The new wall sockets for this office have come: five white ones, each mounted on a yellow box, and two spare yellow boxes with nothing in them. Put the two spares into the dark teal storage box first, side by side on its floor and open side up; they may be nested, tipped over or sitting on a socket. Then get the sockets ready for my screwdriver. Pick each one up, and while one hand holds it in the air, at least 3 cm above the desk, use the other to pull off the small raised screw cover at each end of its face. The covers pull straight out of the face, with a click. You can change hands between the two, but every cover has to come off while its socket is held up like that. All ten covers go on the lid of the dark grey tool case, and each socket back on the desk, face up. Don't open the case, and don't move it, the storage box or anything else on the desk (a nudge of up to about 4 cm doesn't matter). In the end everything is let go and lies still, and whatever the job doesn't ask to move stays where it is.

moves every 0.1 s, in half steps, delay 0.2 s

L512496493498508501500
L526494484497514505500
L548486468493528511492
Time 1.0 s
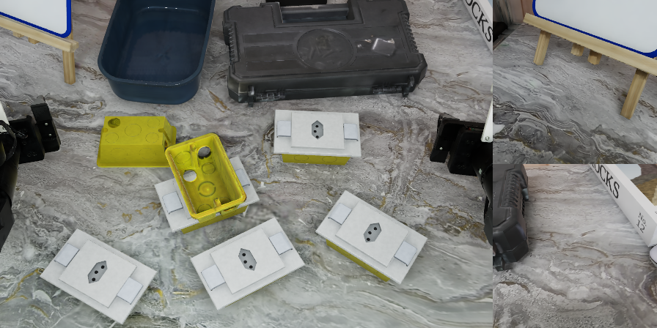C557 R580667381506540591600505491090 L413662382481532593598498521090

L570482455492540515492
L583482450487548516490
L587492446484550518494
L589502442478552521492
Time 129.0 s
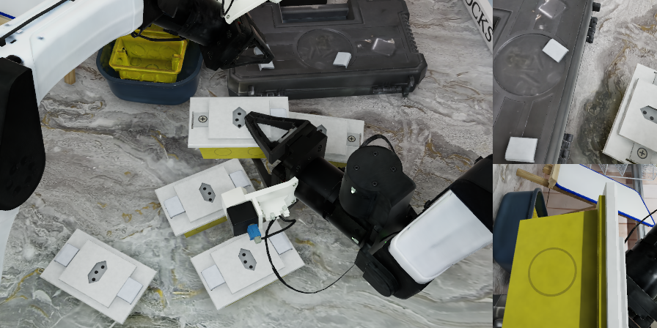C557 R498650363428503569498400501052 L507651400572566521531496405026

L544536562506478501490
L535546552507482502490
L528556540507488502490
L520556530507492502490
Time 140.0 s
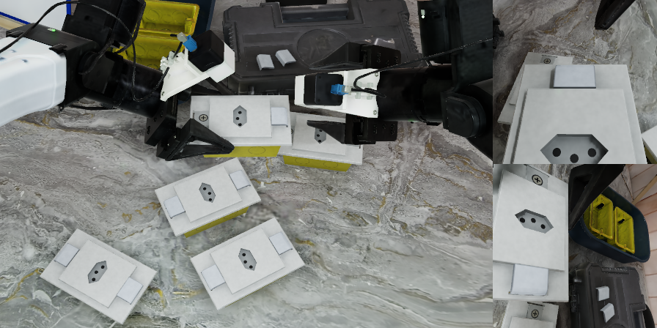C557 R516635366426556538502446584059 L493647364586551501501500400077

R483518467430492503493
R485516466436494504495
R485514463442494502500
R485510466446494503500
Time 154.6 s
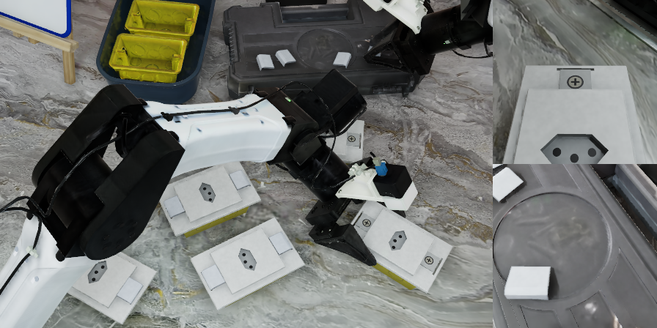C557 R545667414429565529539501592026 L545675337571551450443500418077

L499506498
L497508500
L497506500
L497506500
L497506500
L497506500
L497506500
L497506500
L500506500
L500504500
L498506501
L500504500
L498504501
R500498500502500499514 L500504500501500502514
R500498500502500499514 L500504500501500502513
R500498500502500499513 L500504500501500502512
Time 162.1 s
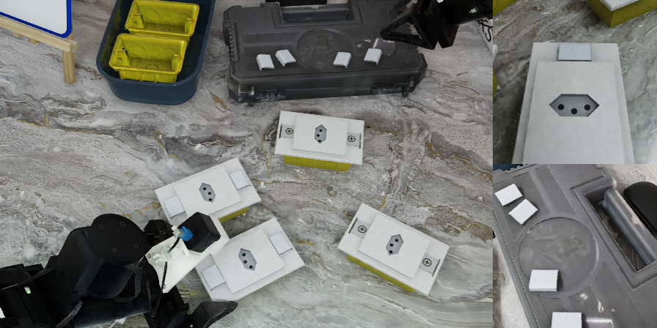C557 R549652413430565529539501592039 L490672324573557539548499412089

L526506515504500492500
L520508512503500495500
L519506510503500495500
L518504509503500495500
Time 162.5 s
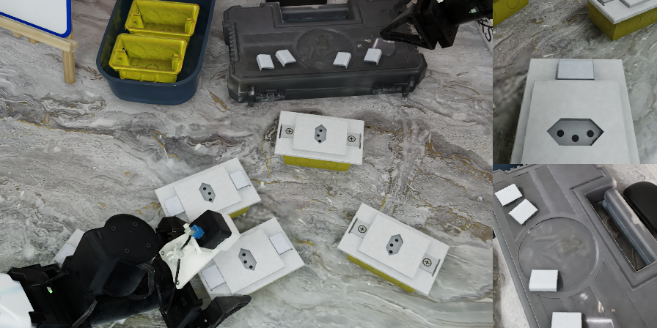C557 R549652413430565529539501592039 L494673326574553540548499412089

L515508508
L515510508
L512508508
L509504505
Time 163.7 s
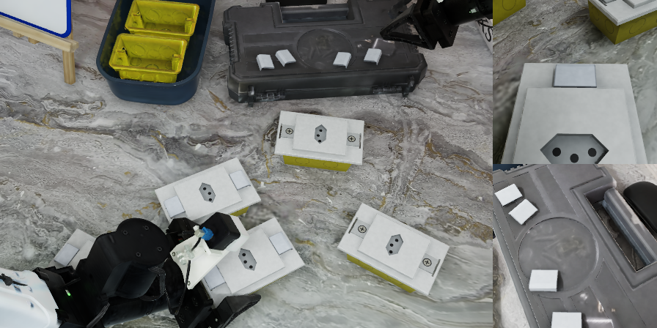C557 R549652413430565529539501592039 L496676327575552541548500412089

L504494505
L503494503
L501496502
hold
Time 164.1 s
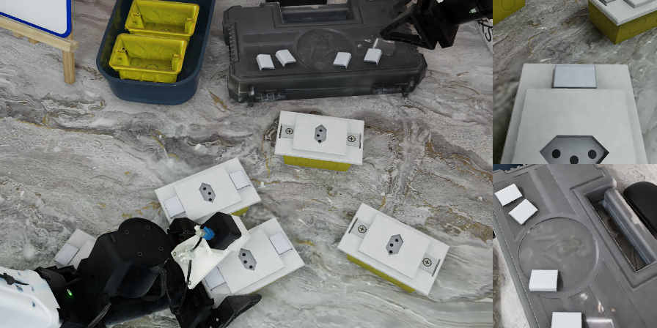C557 R549652413430565529539501592039 L497676327575551541548500412089

hold
L500498500500500500460
L500498500500500500460
L500500500500500500460
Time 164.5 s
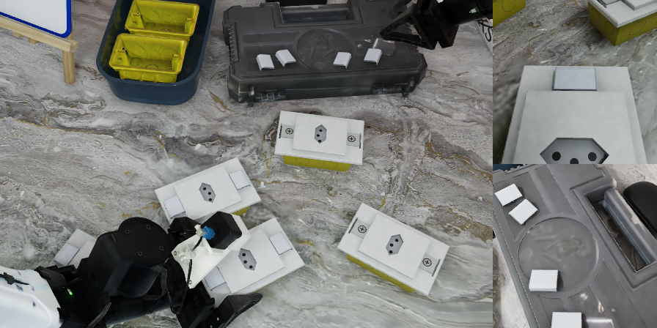C557 R549652413430565529539501592039 L497676327575551541548500412077

L500500500500500500460
L500500500500500500460
R488496479500496500500 L500476500
R477494459500492500500 L500454500
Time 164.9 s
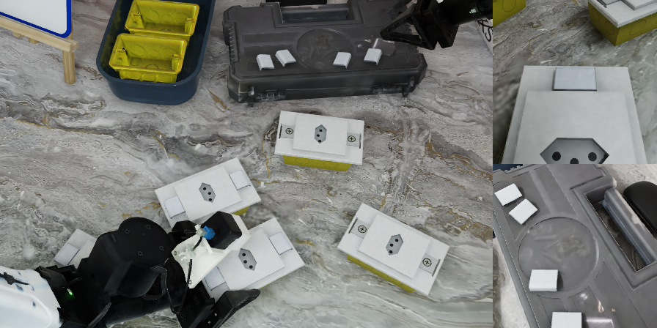C557 R549652413430565529539501592039 L497676327575551541548500412077

R463484437500488500500 L500426500
R454450429510486500500 L503410503
R444422427518482500500 L500414500
R454420450521484501500 L495450497497500505490
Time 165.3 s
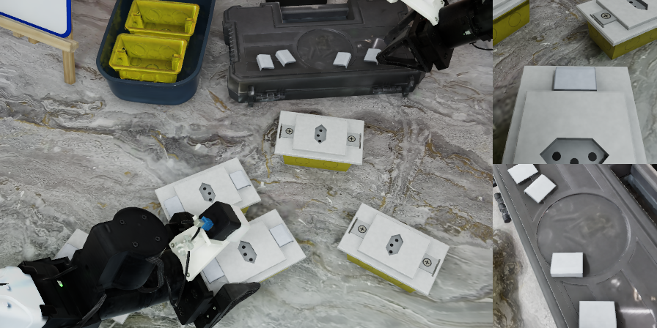C557 R547659404429567521537510592039 L498665328577549542548500412077

R458432449518486500500 L490476503495508509490
R457448442514486501500 L489488515495514509490
R449456423510482502500 L492478525497520505490
R457452442513484503500 L501470520500520500490
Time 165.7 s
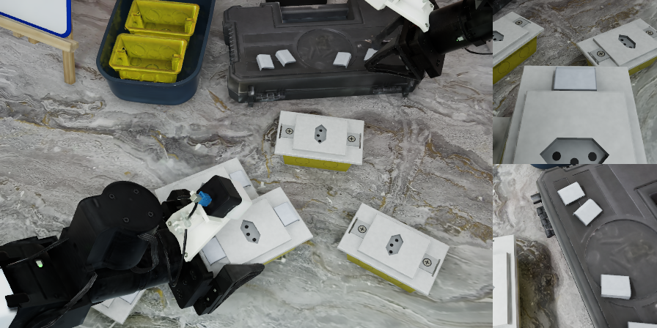C557 R540653395428566519531506595039 L497658329576551540547500412077

R457446445514484501500 L507476521502530499490
R457446439513486503500 L506488523502538499490
R449450423511484504500 L502494534500540500490
R457452439511486504500 L507490521502536496490
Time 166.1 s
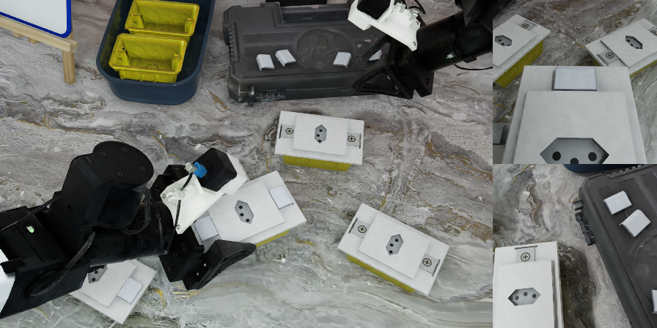C557 R534652385427566514524506597039 L495655335578553534541499409077

R459450441513486503506 L510484515503540495490
R459452438511486504506 L508482516505544493490
R452456420508484504500 L506482532503546495490
R460456439508488504500 L504484520502538493490
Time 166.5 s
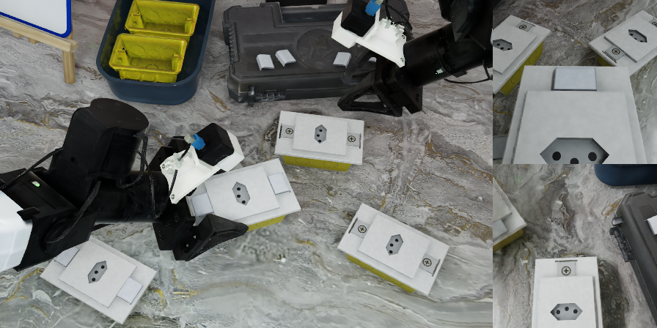C557 R528649376426566510517505598044 L495655342581554524529499404077

R461456441510488502500 L505488512502538493490
R462460438508488504500 L502490506499540493490
R458462428505488503500 L500492513498540494490
R465462438505490503500 L499492511498534494490
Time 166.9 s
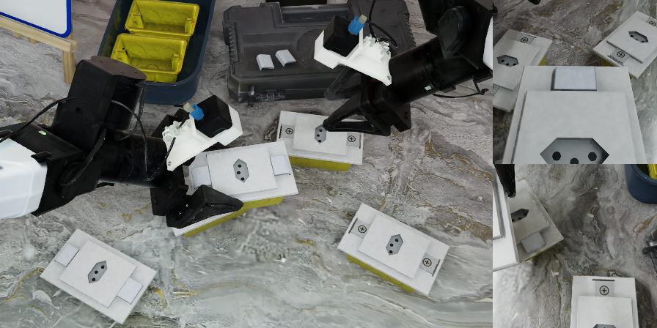C557 R522646366425566505509503600044 L494653348583553513515500401077

R470462452507494502500 L501494492498526494490
R477468459507496502500 L502496477496520493490
R478472461506496501500 L502496477494514492490
R482472468506496501500 L503496482494512492490
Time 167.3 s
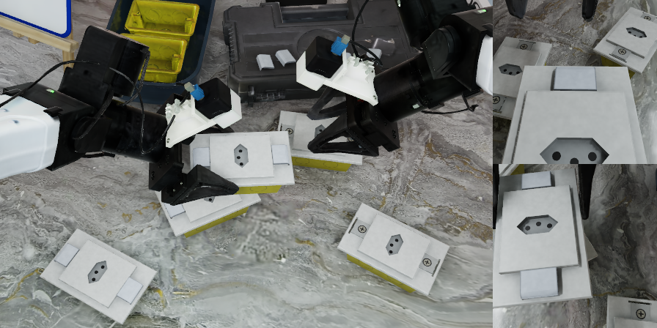C557 R516644357424565500503503600044 L494653352584554506506502400077

R485472476506498501500 L503496485494510492490
R489474478506498501500 L503494487495510494490
R489474478506498501500 L502494490495508494490
R489474478507498502500 L501496494496504495490
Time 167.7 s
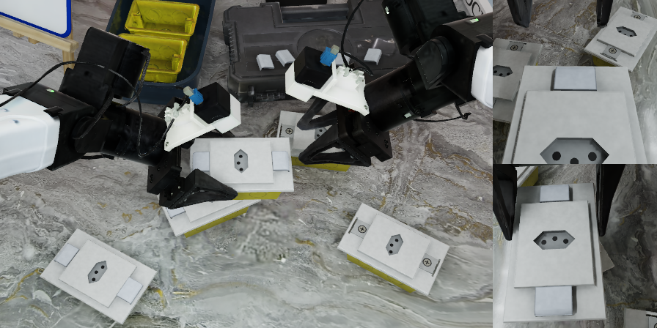C557 R514643353424565498501504600044 L494653350585553503503500400077

R491474476507498502500 L500496497
R493476479507500502500
R494474487507500502500
R495476491507500502500
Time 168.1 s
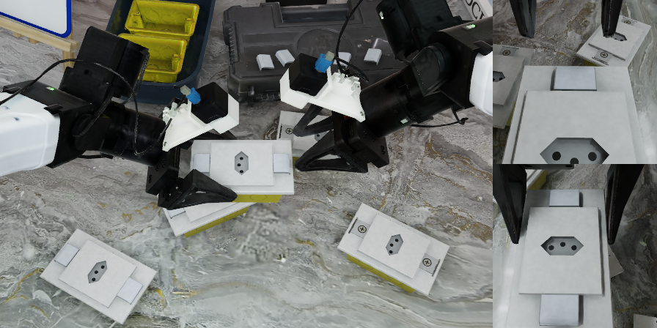C557 R513643350424565497499504600044 L494652350586551500501499400077

R498476494506502501500
R498476494507502502500
R498476494507500502500
R498476494507500502500
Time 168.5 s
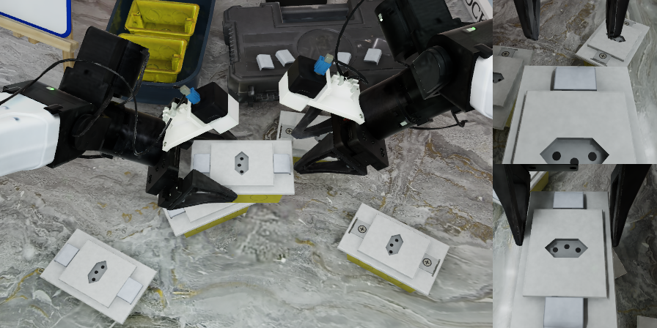C557 R512643350424565497499504600044 L494652350586551500501499400077

R499480496506500501500
R499486498
R500494500
hold
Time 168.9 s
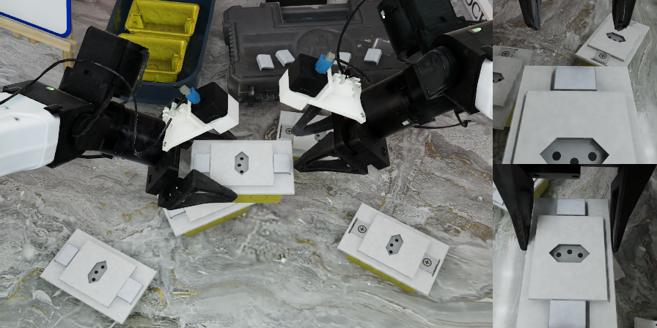C557 R512640349424565499499501600044 L494652350586551500501499400077

hold
R498496501
R498496501
R498496501
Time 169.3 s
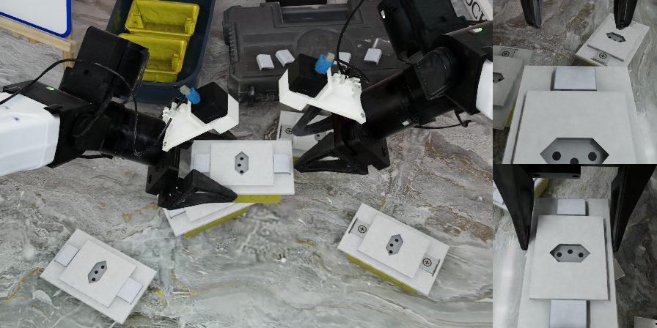C557 R512641349424565499499501600044 L494652350586551500501499400077

hold
hold
hold
R487510500501500504500
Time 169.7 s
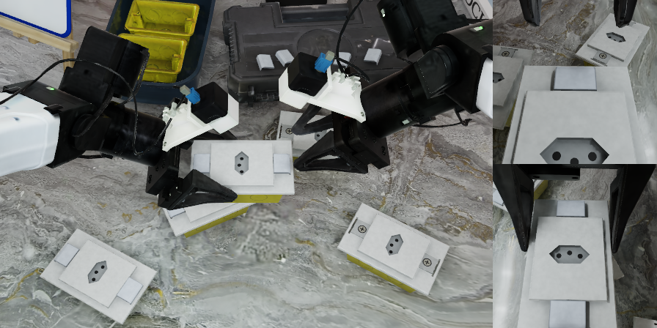C557 R512640349424565499499501600044 L494652350586551500501498400077

R474520500
R477520501
R482530500499500506500
R485534504
R486540501
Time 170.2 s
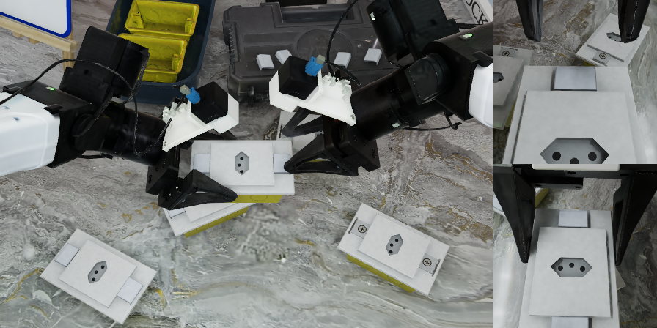C557 R509641349423564499499500600044 L494652350586551500501498400077

R486536501498500504500
R488532502
R493532504
R494534502
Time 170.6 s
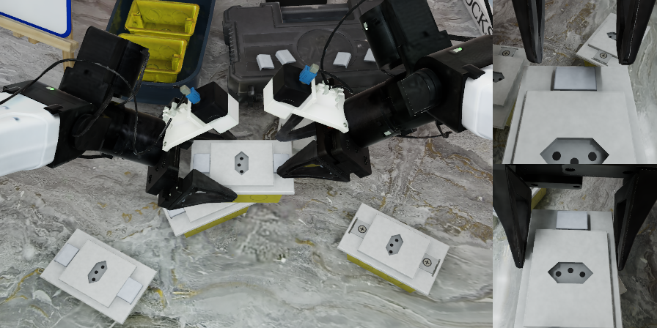C557 R507644349422562500499499600044 L494652350586551500501498400077

R497540500
R497542497
R497538497494500499500
R497530500
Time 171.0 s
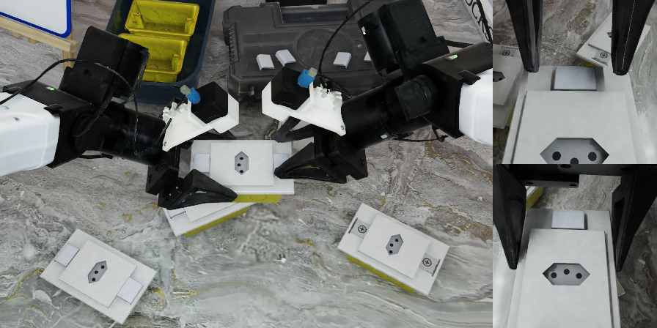C557 R507646349421562501499498600044 L494652350586551500501498400077

R497526500
R499526498
R500526497494500499500
R500526497494500499500
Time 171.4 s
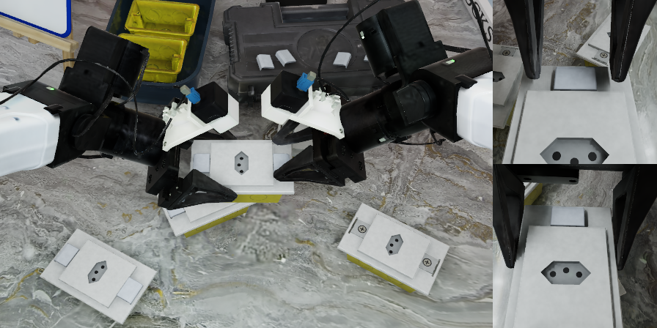C557 R507646350421562501500498600044 L494652350586551500501499400077

R499522496494500499500
R499512498
R500506497
R500506497
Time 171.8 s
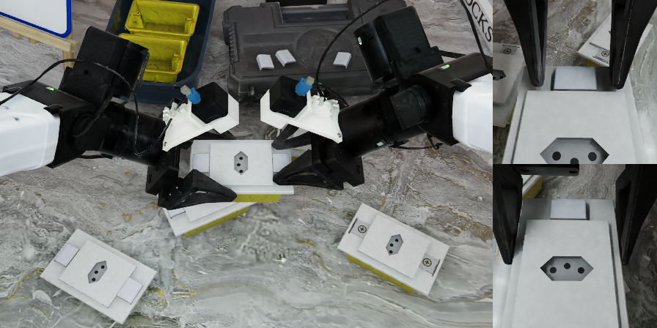C557 R506649350421562501500499600044 L494653350585552501502499400077

R502506496 L503498497
R502504496 L503498497
R502504496 L503498497
R502504496 L503496497
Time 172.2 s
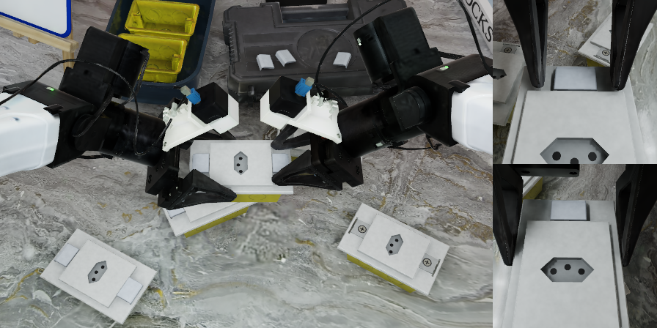C557 R506649349421561500500499600044 L494653350585552501502499400077

R503504497 L503496497
R503504497 L502496499
R503504497 L502496499
R503504497 L502496499
R502504499 L502496499
L502496499
L502496499
L502496499
L502496499
L502496499
L502496499
R502502499499500498460 L502496499
R502502499499500498460
R500502500500500500475 L501498502
R500500500500500500475 L503498503
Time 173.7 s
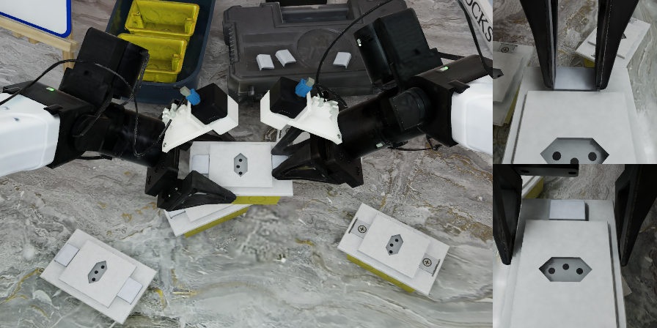C557 R506649349421561500500500600026 L494653349585552500501498400077

R500500500500500500475 L503498503
R501492502500500497490 L503498503
R503484503499500496490 L503498503
R503478503498502494490 L503498503
R501472504499502493490
R501466504501502494490
R498462504501502494490 L498504501
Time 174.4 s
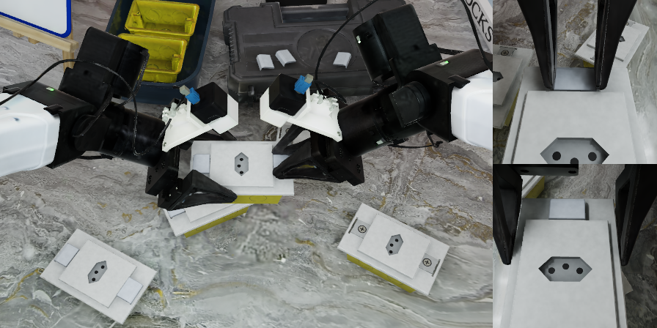C557 R507648349422563499500502600026 L495652349586550499500498400077

R498458504502502496490 L497508503
R497456505502502496490 L494510502499498506490
R495452504503502497490 L493512501499496508490
R495446507504502499490 L493514501499496508490
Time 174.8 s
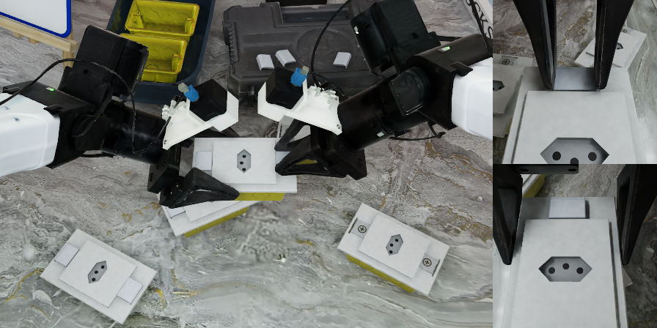C557 R507646349426567498501504600026 L495650350588548499499499400077

R495450507 L491516502499496508490
R492452506507502505490 L491518502498494510490
R492454506506500508490 L490520500498494510490
R492456506508500509490 L490520500498494510490
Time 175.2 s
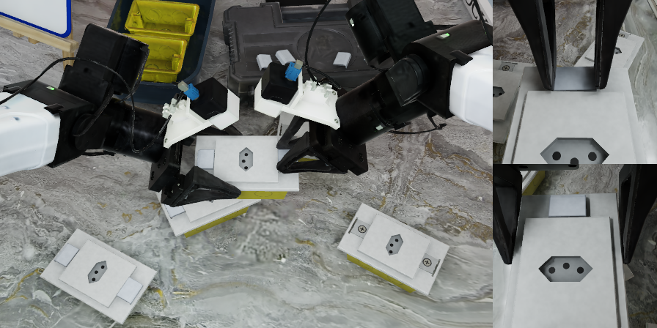C557 R508645349429570498502506600026 L496650349588547498498500400077

R491454508508500509490 L488518502496494508490
R491454508509500511490 L488516502496496508490
R491454508509500511490 L490518500496496508490
R492460506509498511490 L491520502496496508490
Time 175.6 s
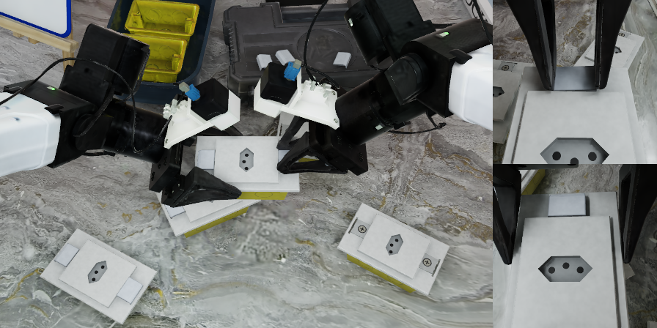C557 R508645349430571497503507600026 L496649349588547499498501400077

R492466506509498511490 L490520500494494508490
R495480504505500506490 L503498495496502495490
L516478494501508486490
R501514504 L519474495502510483490
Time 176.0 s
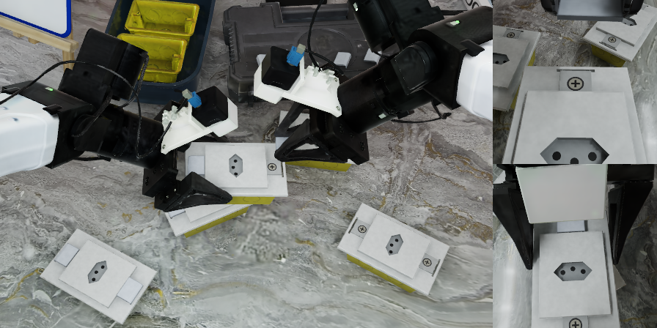C557 R507638349426567499502503600026 L492656350582557503505499400077

R501514504 L519474495502510483490
R500514503 L518474493500510484490
R501514502 L515476493500508487490
R503516500 L512482493500506490490
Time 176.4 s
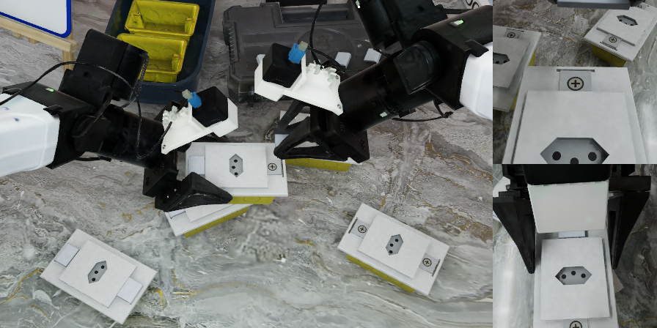C557 R506638350426567500502502600026 L493655351584555502504499400077

R503516500 L507486496501504494490
R502514499 L506490498
R500510500 L502494499
R501504502 L501496502
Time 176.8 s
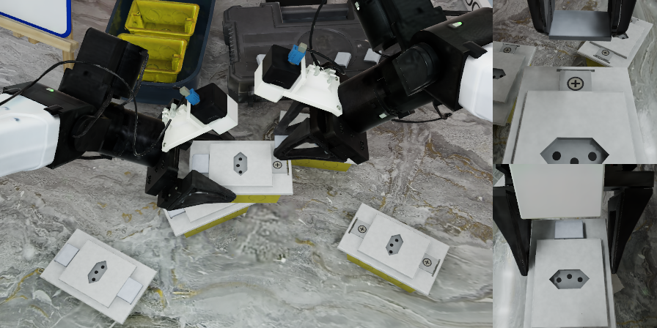C557 R507639349426567499502503600026 L494653350586551500501498400077

hold
hold
L500496503
hold
hold
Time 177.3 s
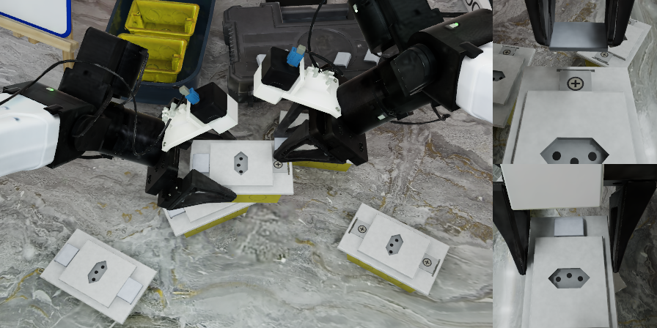C557 R507639349426568499502504600026 L494652350586551500501499400077

hold
hold
R508504522501504502490
R516508544501508502490
R523512569503514500490
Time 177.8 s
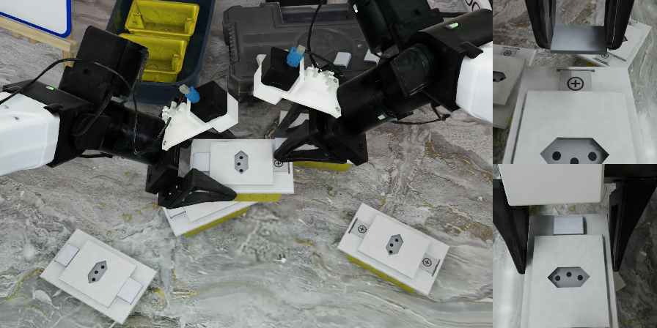C557 R507640350427568499502504600026 L494652350586551500501499400077

R527506586505516503490
R525500593509516505490
R517494571509512505490
R516496570509510505490
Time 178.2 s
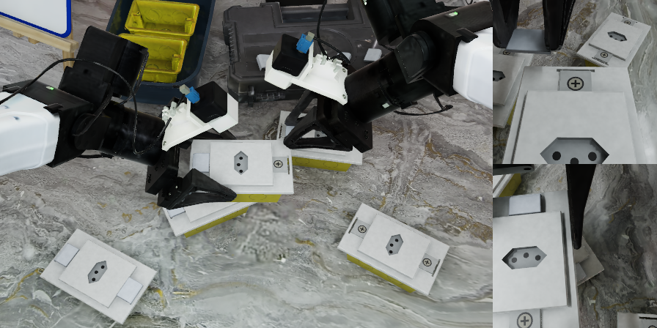C557 R512644361428569504512506599026 L494652350586551500501498400077

R517498574509512505490
R524500589509514505490
R520498574508512504490
R519498573508512504490
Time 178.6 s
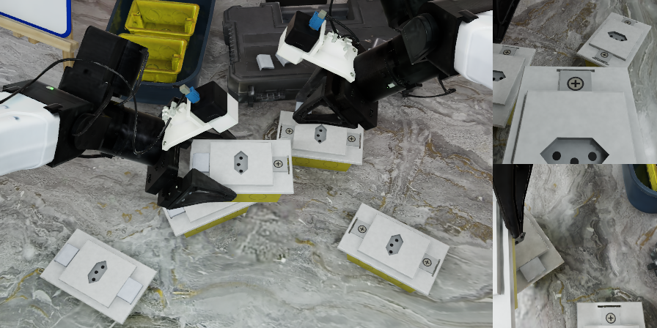C557 R515646372428568511519505598026 L494652350586551500501498400077

R520496577507514505490
R526500590507518505490
R523500575505516503490
R523502572505516503490
